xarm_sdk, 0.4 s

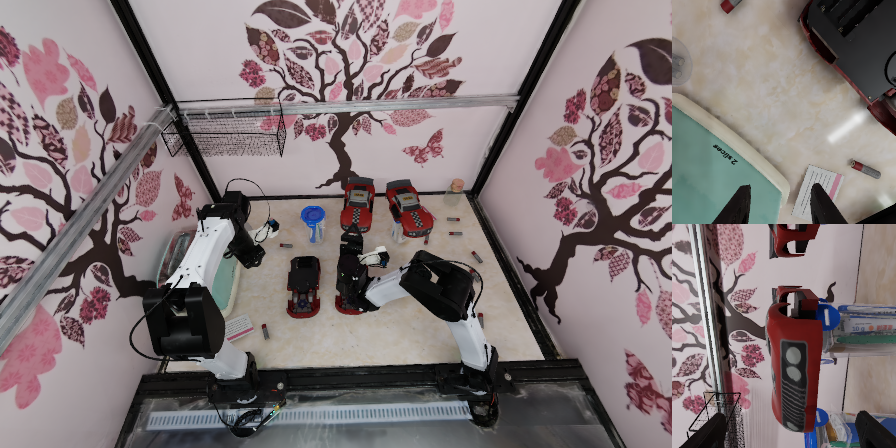R 391 -6 175, 98 -19 2, 2 0 -100, 80. L 310 304 181, 18 0 -98, -70 -70 -12, 40. Camera -150 49 860, 65 0 -76, -3 -100 -3
right.set_servo_cartesian([390.8, -6.5, 174.8, -88.9, 0.1, -101.0])
right.set_gripper_position(742)
left.set_servo_cartesian([309.6, 303.6, 181.3, -172.8, -7.3, -45.9])
left.set_gripper_position(367)

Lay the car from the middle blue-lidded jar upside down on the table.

right.set_servo_cartesian([440.5, -15.6, 176.2, -89.0, 0.1, -100.0])
right.set_gripper_position(735)
left.set_servo_cartesian([309.5, 303.6, 181.4, -172.8, -7.4, -45.9])
left.set_gripper_position(359)
